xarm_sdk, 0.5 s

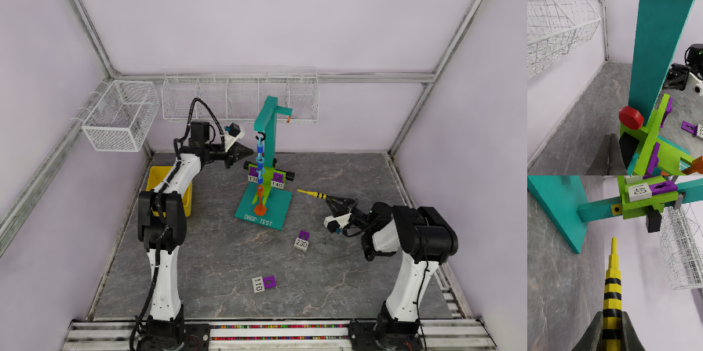R 415 -201 98, 69 71 -8, 18 -7 98, 17. L 530 95 236, 25 -93 -26, -97 -25 -2, 0. Camera -102 56 877, 63 -1 -77, -1 -100 1
right.set_servo_cartesian([415.4, -200.8, 97.6, 94.5, -10.2, 135.0])
right.set_gripper_position(157)
left.set_servo_cartesian([530.1, 94.8, 236.3, -175.3, -75.1, -80.1])
left.set_gripper_position(0)

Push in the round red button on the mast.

right.set_servo_cartesian([415.4, -200.7, 97.6, 94.5, -10.2, 135.0])
right.set_gripper_position(34)
left.set_servo_cartesian([528.2, 94.2, 231.7, -178.3, -75.1, -77.4])
